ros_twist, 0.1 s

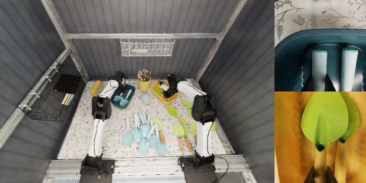R 494 -199 55, 26 13 -96, 53 -85 3, 22. L 576 183 41, 36 -13 -93, -39 -92 -2, 21. Camera -49 60 799, 63 -1 -78, -2 -100 -1

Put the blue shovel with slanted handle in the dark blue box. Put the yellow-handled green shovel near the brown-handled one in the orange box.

right_twist: {linear: {x: -0.001, y: 0.001, z: -0.032}, angular: {x: 0.02, y: 0.03, z: 0.01}}
right_gripper: {position: 0.000}
left_twist: {linear: {x: -0.005, y: 0.003, z: -0.042}, angular: {x: 0.00, y: 0.00, z: 0.00}}
left_gripper: {position: 0.000}
